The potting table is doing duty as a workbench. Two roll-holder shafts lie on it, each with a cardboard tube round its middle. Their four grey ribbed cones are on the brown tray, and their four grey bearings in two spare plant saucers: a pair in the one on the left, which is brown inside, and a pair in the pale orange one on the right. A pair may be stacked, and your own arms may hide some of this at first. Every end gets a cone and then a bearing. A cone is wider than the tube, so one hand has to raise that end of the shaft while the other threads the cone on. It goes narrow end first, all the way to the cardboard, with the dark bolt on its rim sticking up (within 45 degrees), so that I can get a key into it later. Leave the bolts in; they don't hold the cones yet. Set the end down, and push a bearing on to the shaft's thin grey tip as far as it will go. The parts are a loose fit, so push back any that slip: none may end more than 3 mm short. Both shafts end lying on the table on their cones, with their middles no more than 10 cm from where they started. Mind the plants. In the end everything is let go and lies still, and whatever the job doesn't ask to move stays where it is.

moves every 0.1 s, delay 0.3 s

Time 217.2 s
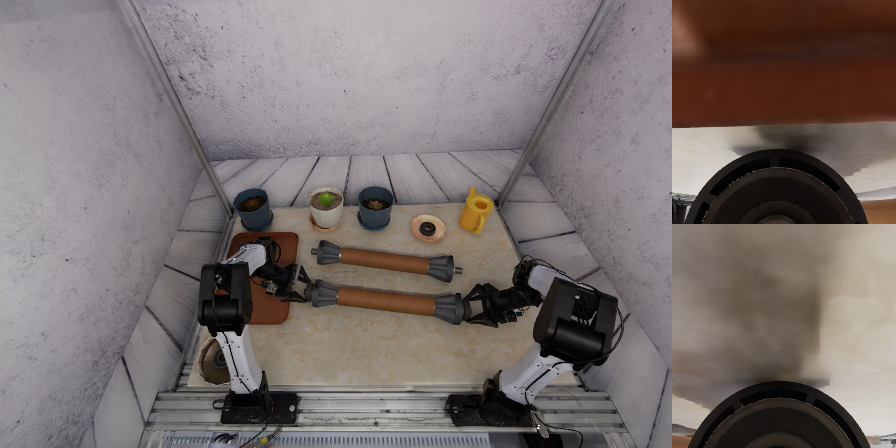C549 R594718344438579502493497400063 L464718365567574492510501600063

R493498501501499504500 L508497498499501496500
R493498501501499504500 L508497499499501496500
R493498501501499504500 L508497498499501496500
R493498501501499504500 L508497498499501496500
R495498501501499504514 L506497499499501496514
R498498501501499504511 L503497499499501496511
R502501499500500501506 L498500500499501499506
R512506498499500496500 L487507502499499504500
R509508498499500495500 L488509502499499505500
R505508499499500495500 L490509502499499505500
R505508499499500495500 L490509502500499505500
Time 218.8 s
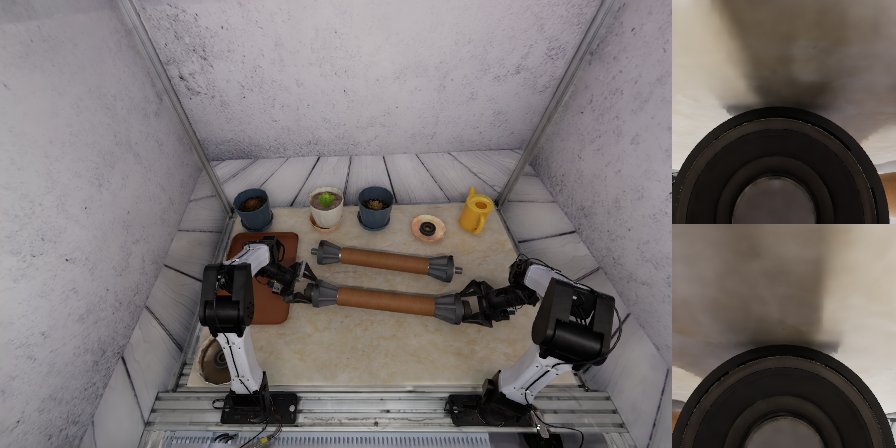C549 R588716346433574503493498400075 L470714364572568491512500599075

R499509499 L504512500499499504500
R499509499 L503512500499500503500
R499509499 L503512500
R499509499 L503512500
R499509499 L503512500
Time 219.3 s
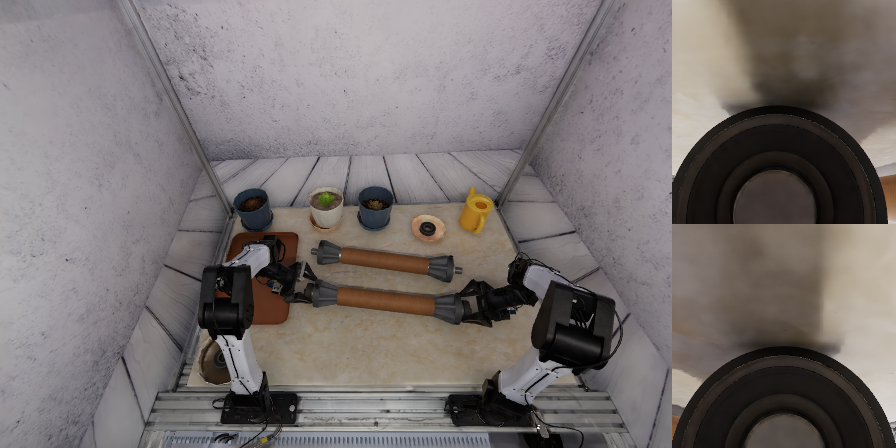C549 R589716346435576504493499400075 L469714364571570493511500599075

R499509499 L503512500
R499509499 L503512500
R499509499 L503512500
R499509499 L504512500
R499509499 L504512500
R499509499 L503512500
R499509499 L503512500
R499509499 L503512500
R499509499 L503512500
R505506499500502499500 L497509501499498501500
R511503498501505498500 L491506502499496501500
R513491498507506496500 L490495503503495501500
R514479498512506494500 L489483503506495501500
R515467499516506490500 L486467504512494501500
R517463499518506488500 L484459505516494501500
R521470501517505485500 L475470501514494509500
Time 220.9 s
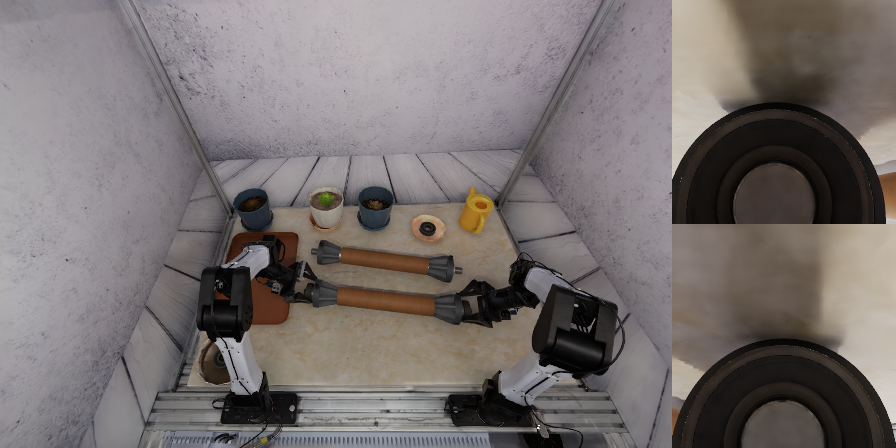C549 R589715345436576507492501400075 L469714364571571494510498599075

R525477504515504483500 L467483499510493514500
R527490515511499480500 L460504494504492523500
R530498525509496477500 L454520489499491530500
R533503536510492472500 L450530486496491535500
R535507541510490469500 L447532485494491537500
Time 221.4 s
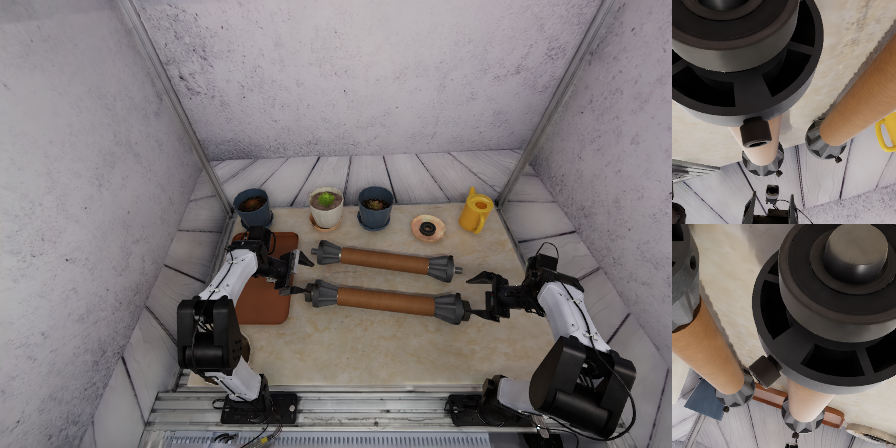C549 R588695346442575531490531406075 L469692363574566513506474596075

R536510545511489467500 L445532485494491539500
R538511548511489465500 L445530483495491540500
R536511551512489464500 L444528482495491540500
R536511553512489464500 L442526482495491540500
R535512555512489464500 L441524484496490540500
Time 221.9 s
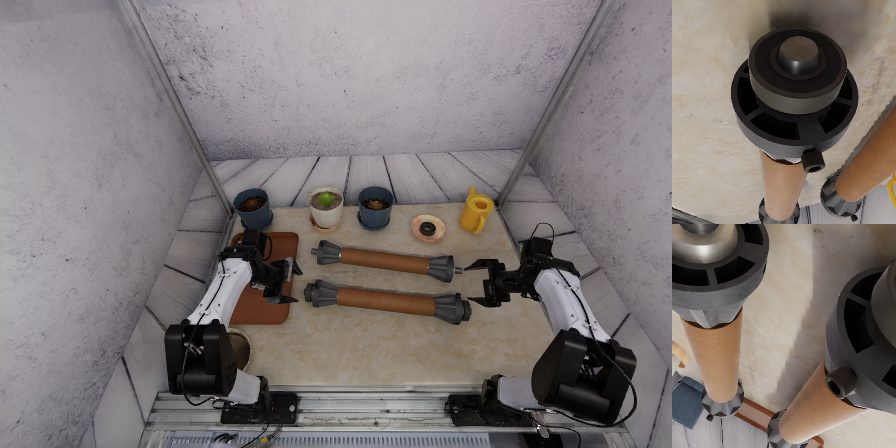C549 R590692355450580532507541409075 L461693356555582516507476597075

R535512558513490464500 L441524483496490541500
R533512560513490464500 L441521483496491541500
R532511561513490464500 L440518483496491541500
R531511564513490464500 L439516484497490542500
R531511565514490464500 L438514483497490542500
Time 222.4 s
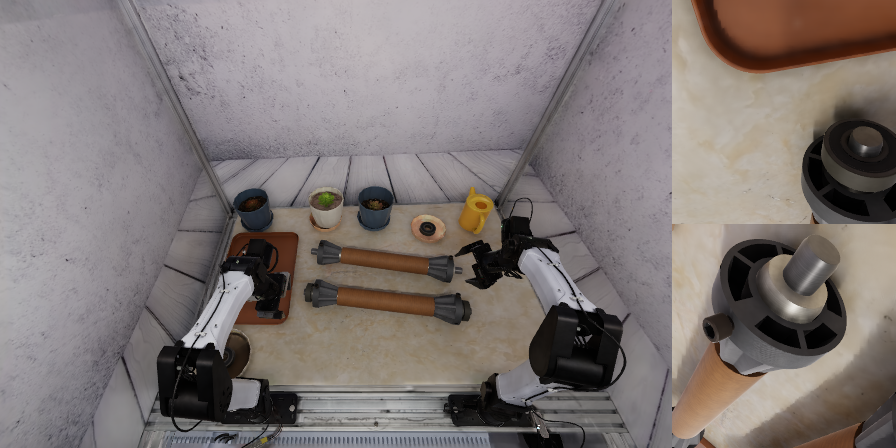C549 R591693371465588533537545419075 L451697347525596515509482598075

R533509551512495471500 L447510490498492534500
R531509551512495471500 L447507491498492534500
R530508554512495470500 L447505489499493536500
R529506550511497473500 L453505491498494532500
R525509552512495472500 L451503489498494534500
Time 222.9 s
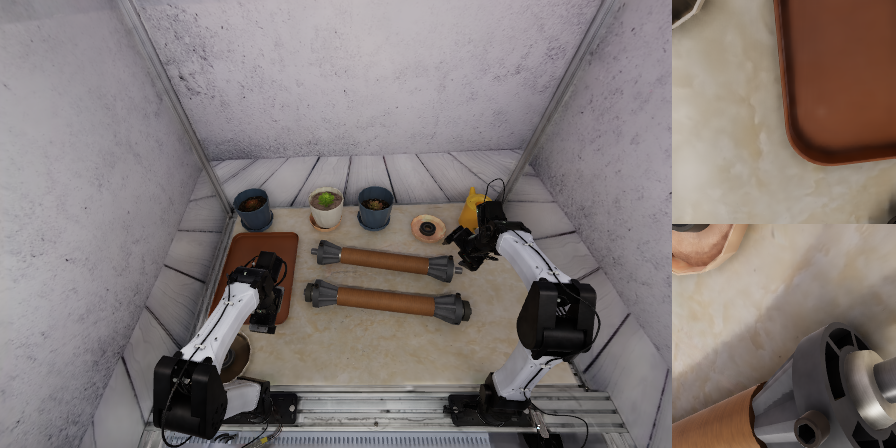C549 R588695388481591537564540434075 L440701338493599511508489599075

R525510553512495470500 L449501489499493536500
R527507549511497473500 L453501490499495532500
R523509553512497473500 L452499488499495533500
R522510554512496471500 L451496489500494534500
R524508550512498474500 L455496490499495532500
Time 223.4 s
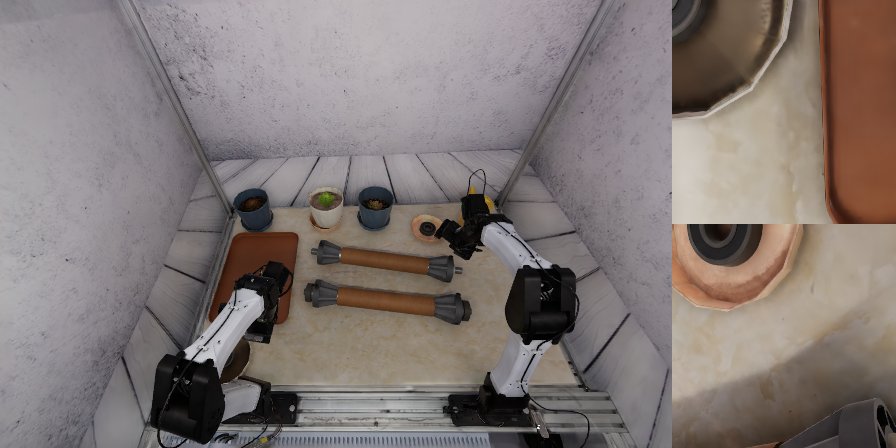C549 R585698401493590542580530449075 L431704332468594507506494600075

R519510551512497473500 L456496488499494530500
R519510548512498474500 L457496488499493529500
R519509551513499474500 L458497487498493528500
R522506541511501478500 L464494492498496524500
R525505538511502479500 L466494493498495521500
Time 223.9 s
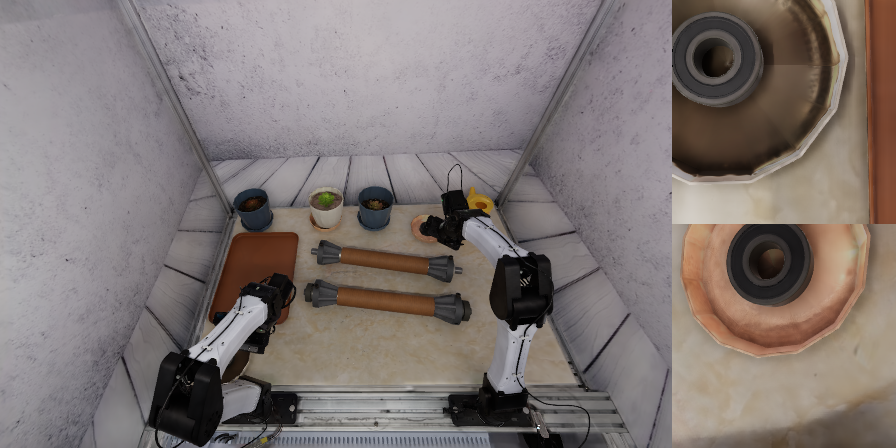C549 R580701412502588547591518462075 L424706326450587503500496600075

R526503536511503480500 L468495493497495519500
R526503537511504481500 L468497491497494518500
R524504535510504482500 L469496492497495517500
R524504532509505484500 L471495493497496516500
R526503531509505484500 L472495495497496516500
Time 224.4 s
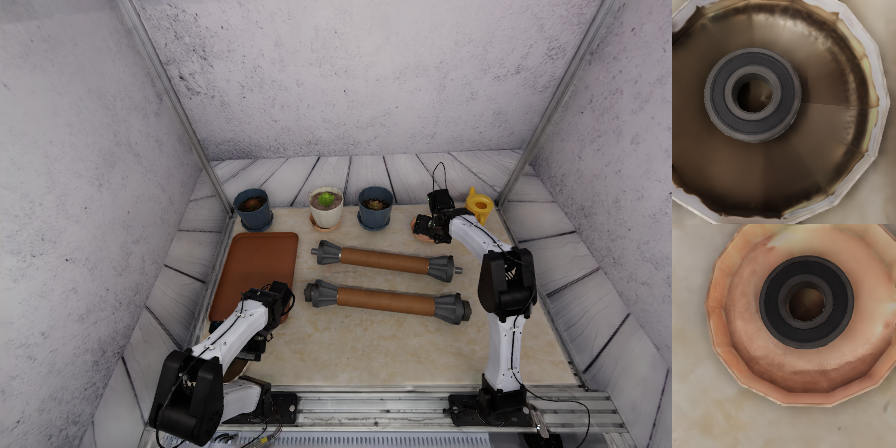C549 R575704420509585552596508472075 L419708321443582499493496600075

R527503530509505485500 L473494496498497516500
R527503530510506485500 L473494496498497516500
R526503530509506485500 L473495496497497516500
R526502528509506486500 L474493498498498515500
R528501525509507487500 L475492500498500515500
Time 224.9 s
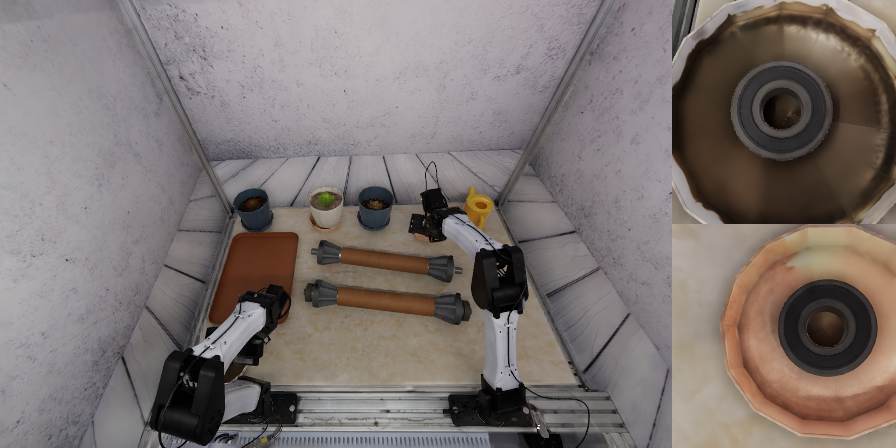C549 R573705424512583554597502476075 L417710317442581494486498599075

R530501522508508488500 L476492501498501515500
R531501521508508489500 L477492501497501515500
R530501521508508489500 L477491502498502515500
R530501521508508489500 L477491502498502515500
R527501519507508490500 L479491502497502514500
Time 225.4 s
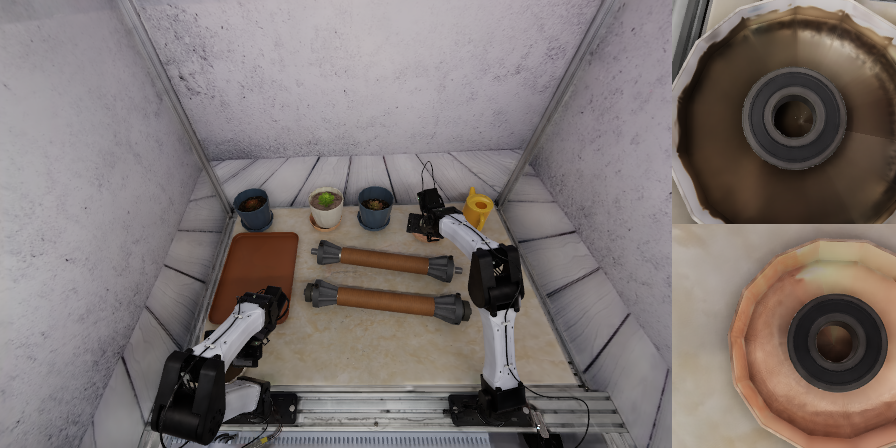C549 R571705425513582556598499478075 L416710316442581492483498598075

R523498515506507492500 L483491503498503513500
R520494511505506494500 L486492504499503511500
R515491507504505495500 L489492504500503509500
R509493504503503497500 L492494503500502506500
R503497501 L495496502500502504500
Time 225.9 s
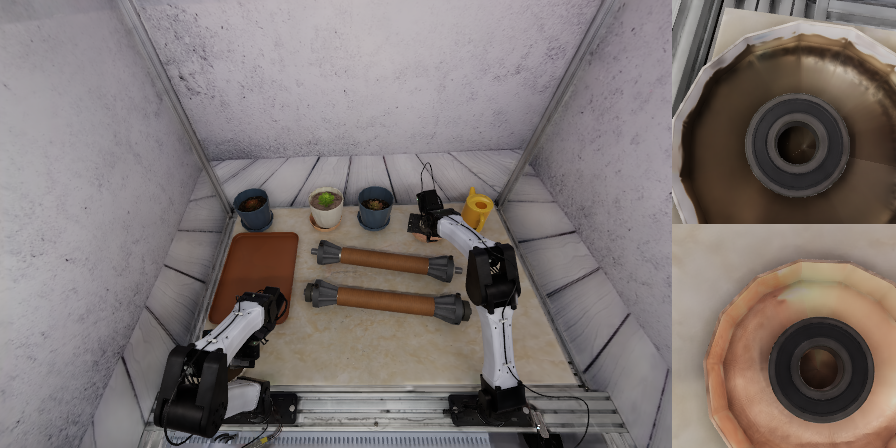C549 R575708429520579558597494475075 L413710316437577489482499598075

L497497501
R499502497
R498502497
R498502497
R498502497
